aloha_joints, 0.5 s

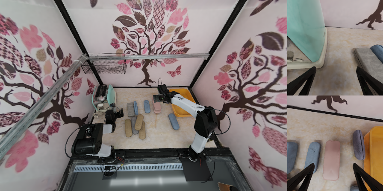R joints 28 108 89 -35 10 16, 448 -99 154, 59 11 -80, 16 -99 -2, 94. L joints 3 89 20 44 2 -2, 375 317 71, 90 1 -43, 3 -100 4, 94. Camera -57 60 801, 64 -1 -77, -2 -100 -1
[0.049, 1.554, 0.344, 0.763, 0.035, -0.039, 1.00, 0.496, 1.892, 1.549, -0.605, 0.182, 0.276, 1.00]

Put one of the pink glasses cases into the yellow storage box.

[0.049, 1.554, 0.344, 0.763, 0.035, -0.039, 1.00, 0.499, 1.904, 1.581, -0.716, 0.181, 0.295, 1.00]
